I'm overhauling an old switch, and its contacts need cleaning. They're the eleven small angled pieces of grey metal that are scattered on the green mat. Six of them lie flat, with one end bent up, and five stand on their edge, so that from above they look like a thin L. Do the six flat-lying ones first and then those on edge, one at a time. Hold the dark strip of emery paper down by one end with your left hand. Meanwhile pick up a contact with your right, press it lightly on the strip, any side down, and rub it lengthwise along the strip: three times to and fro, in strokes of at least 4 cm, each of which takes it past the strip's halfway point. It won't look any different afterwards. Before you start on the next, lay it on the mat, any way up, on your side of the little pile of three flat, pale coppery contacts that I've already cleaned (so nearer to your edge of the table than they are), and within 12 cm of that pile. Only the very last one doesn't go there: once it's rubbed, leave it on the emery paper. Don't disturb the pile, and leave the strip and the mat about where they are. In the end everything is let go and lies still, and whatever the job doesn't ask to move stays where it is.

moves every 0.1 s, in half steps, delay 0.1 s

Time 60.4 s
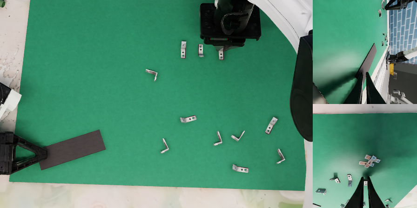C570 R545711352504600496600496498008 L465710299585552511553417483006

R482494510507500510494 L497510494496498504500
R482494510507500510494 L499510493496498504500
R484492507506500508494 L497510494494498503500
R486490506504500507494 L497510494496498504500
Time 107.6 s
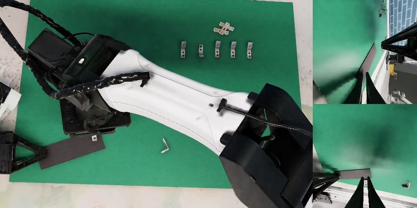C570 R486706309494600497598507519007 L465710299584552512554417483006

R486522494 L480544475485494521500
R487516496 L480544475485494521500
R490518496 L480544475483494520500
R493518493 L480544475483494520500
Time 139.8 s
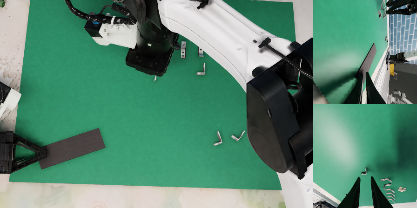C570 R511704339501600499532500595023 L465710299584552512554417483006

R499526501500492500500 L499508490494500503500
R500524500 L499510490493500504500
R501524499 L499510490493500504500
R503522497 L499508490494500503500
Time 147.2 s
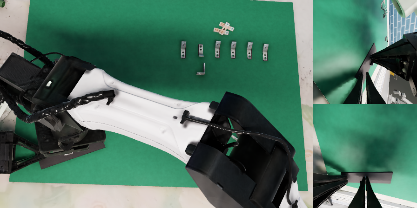C570 R474711302493600496597508524001 L465710299584552512554417483006

R472504492500508497500 L480544475483494520500
R489504500499508499500 L480544475483494520500
R537504520501506499500 L480544475482494521500
R581504538 L480544475483494520500
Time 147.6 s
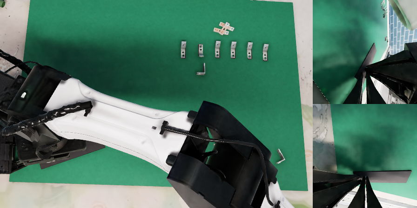C570 R470711299493600496597508523001 L465710299584552512554417483006

R612504546 L480544475483494520500
R632504557501504493500 L480544475483494520500
R605504553503504492500 L480544475482494521500
R575504541506500491500 L480544475483494520500
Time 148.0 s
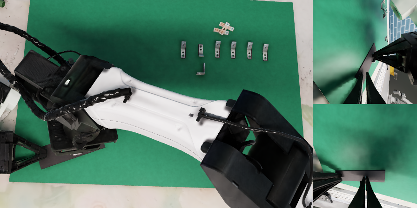C570 R483711304490599494597511521001 L465710299584552512554417483006

R507504510507498493500 L480544475483494520500
R458504489507500493500 L480544475482494521500
R419502476507502490500 L480544475482494521500
R388502465506502494500 L480544475483494520500
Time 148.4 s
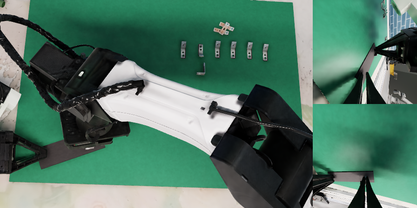C570 R484711305492600494597509522001 L465710299584552512554417483006

R402502465 L480544475483494520500
R435504475501506499500 L480544475483494520500
R472504492500508497500 L480544475483494520500
R487504501499508499500 L480544475483494520500
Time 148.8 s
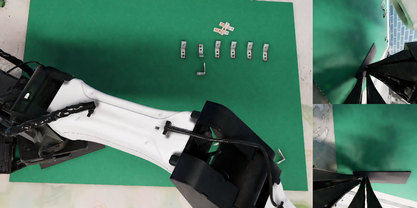C570 R470711300492600496597508524001 L465710299584552512554417483006

R540504520500506497500 L480544475483494520500
R584504538501506499500 L480544475483494520500
R613506548 L480544475483494520500
R635504557501504493500 L480544475483494520500
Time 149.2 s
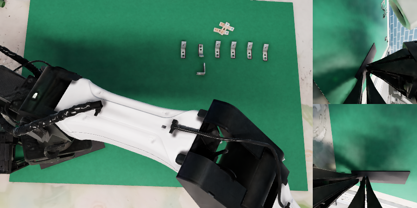C570 R473711300490599495597511523001 L465710299584552512554417483006

R603504552503502492500 L480544475483494520500
R577504539506500491500 L480544475483494520500
R534502520506498491500 L480544475483494520500
R513502510507500490500 L480544475483494520500
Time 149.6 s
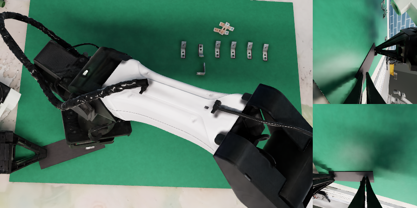C570 R486711306489599493597512521001 L465710299584552512554417483006

R513502510507502490500 L480544475483494520500
R513502513507502490500 L480544475483494520500
R511502514506502491500 L480544475482494521500
R513502513506502491500 L480544475483494520500
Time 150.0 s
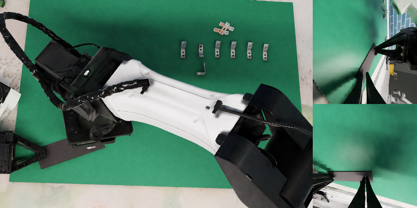C570 R487711306489599494597512522001 L464710299585552512553417483006

R513502513506502491500 L480544475483494520500
R513502513506502491500 L480544475482494521500
R511502514506502491500 L480544475483494520500
R507502510503502494500 L480544475482494521500
R503502506 L480544475483494520500
R501502504 L480544475483494520500
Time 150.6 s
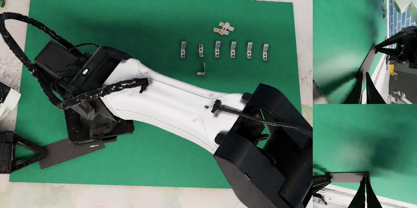C570 R488711307493600495597508522001 L464710299584552512553417483006

L480544475483494520500
L480544475483494520500
L480544475483494520500
L480544475483494520500
L480544475483494520500
R496502499 L480544475485494521500
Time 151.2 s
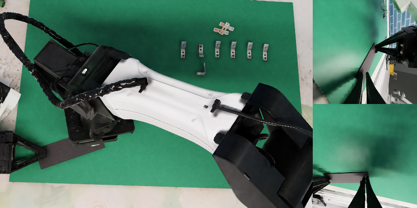C570 R488711307494600496597507522001 L464710299585552512553417483006

R496502499 L480544475483494523500
R497502500 L480544475482494521500
R497478500 L480544475483494520500
R499456499 L480544475485494521500
R509438506500502503500 L483538477485494518500
R517426511 L486532480487496516500
R547430527501506504500 L490526484490496513500
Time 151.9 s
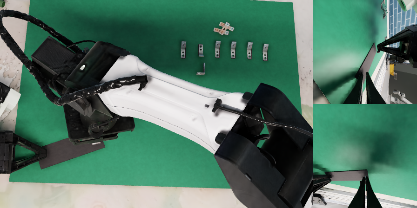C570 R489709307496600496598505521001 L464710299585552512553417483006

R569430544503508506500 L493518487492498509500
R602436565506512506500 L497514489493498507500
R628448573506512503500 L499508490494500503500
R645462579504512501500 L499508490494500503500
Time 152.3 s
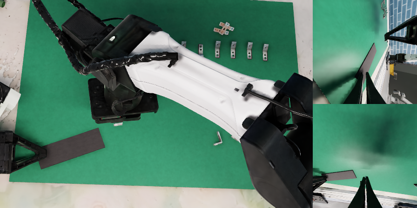C570 R501704316498600496599503513001 L464710299584552512553417483006

R646470580506510500500 L499510490494500503500
R642470579506508500500 L499510490494500503500
R638468577507506501500 L499510490493500504500
R618478566507502501500 L499510490493500504500
